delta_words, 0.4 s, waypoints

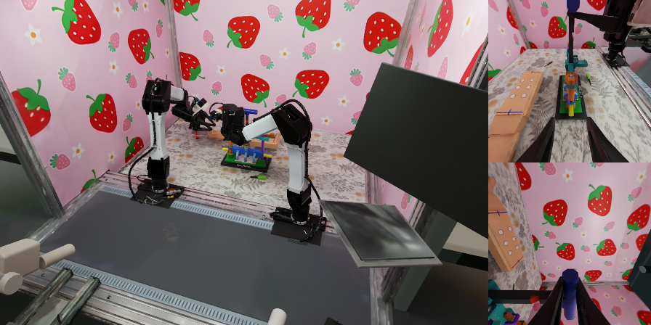R -13 589 1233, 28 -2 96, 0 -100 -2, 19. L -157 695 1287, 90 33 -28, -30 0 -95, 44. Camera 872, 0 58 82, 100 0 0

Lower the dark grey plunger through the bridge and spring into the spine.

R left 1 down 26 away 1 close 19 L right 0 open 1
